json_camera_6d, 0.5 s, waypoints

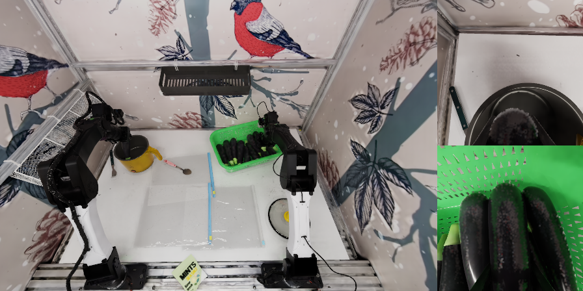R 235 -16 985, -6 19 98, 99 -12 8, 36. L -454 -42 878, 0 12 99, 100 -3 0, 36. Camera 795, -1 -64 -77
{"right": {"position": [0.235, -0.016, 0.985], "rotation": [-0.131, -0.974, 0.186, 0.990, -0.118, 0.080], "gripper": 0.036}, "left": {"position": [-0.454, -0.042, 0.878], "rotation": [-0.031, -0.993, 0.116, 1.000, -0.031, 0.004], "gripper": 0.036}}

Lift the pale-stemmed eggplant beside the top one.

{"right": {"position": [0.233, -0.015, 0.984], "rotation": [-0.132, -0.974, 0.187, 0.990, -0.118, 0.083], "gripper": 0.027}, "left": {"position": [-0.450, -0.041, 0.879], "rotation": [-0.036, -0.991, 0.127, 0.999, -0.036, 0.001], "gripper": 0.033}}
